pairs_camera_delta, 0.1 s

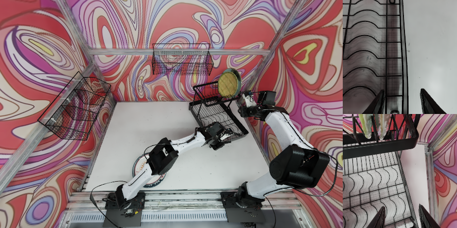R 455 -23 767, 3 -6 100, 99 -14 -4, 50. L 308 188 784, 61 35 71, 33 70 -63, 50. Camera 794, 0 -63 -77

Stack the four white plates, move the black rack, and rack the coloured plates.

R: position x=+9 y=+30 z=+23 rotation rx=-10.0 ry=-3.1 rz=-4.3 grip=+1 | L: position x=+12 y=+4 z=+7 rotation rx=+2.4 ry=+0.5 rz=-0.3 grip=+1
